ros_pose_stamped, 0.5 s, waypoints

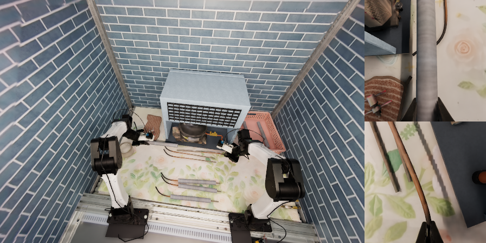R 347 -234 57, 23 36 -91, 91 -42 7, 5. L 396 270 95, 11 -58 -80, -97 10 -20, 21. Camera -92 29 906, 64 3 -77, 4 -100 0
right_pose: {position: {x: 0.3470, y: -0.2339, z: 0.0572}, orientation: {x: -0.818, y: -0.533, z: -0.199, w: 0.088}}
right_gripper: {position: 0.0050}
left_pose: {position: {x: 0.3955, y: 0.2703, z: 0.0946}, orientation: {x: 0.615, y: -0.724, z: 0.272, w: 0.154}}
left_gripper: {position: 0.0206}

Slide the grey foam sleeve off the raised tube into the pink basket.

right_pose: {position: {x: 0.3591, y: -0.2270, z: 0.0165}, orientation: {x: -0.829, y: -0.517, z: -0.202, w: 0.069}}
right_gripper: {position: 0.0000}
left_pose: {position: {x: 0.3955, y: 0.2627, z: 0.0996}, orientation: {x: 0.628, y: -0.713, z: 0.238, w: 0.203}}
left_gripper: {position: 0.0137}
